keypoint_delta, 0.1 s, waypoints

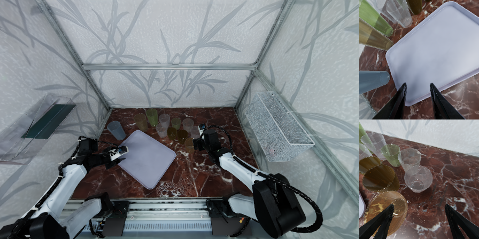R 140 676 403, -15 63 76, 96 -8 26, 95. L -333 683 295, 41 77 49, 42 32 -85, 43. Camera 799, 0 77 64, 100 0 0

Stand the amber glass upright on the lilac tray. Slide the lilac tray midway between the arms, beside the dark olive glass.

R492482492493507483490513494 L516492493494511452527522456
